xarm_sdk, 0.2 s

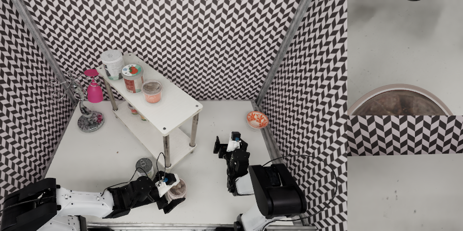R 377 -297 127, 98 -4 -18, -4 -100 0, 90. L 156 -57 119, 35 -84 -42, -92 -39 0, 89. Camera -107 -48 883, 64 0 -77, 0 -100 -1
right.set_servo_cartesian([377.2, -296.5, 126.8, -178.7, -79.7, -3.4])
right.set_gripper_position(850)
left.set_servo_cartesian([155.5, -57.4, 119.1, -179.8, -65.4, -67.4])
left.set_gripper_position(840)

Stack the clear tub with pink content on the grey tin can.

right.set_servo_cartesian([377.2, -296.5, 126.9, -178.7, -79.7, -3.4])
left.set_servo_cartesian([153.2, -51.9, 115.2, -180.6, -63.0, -66.3])
left.set_gripper_position(850)
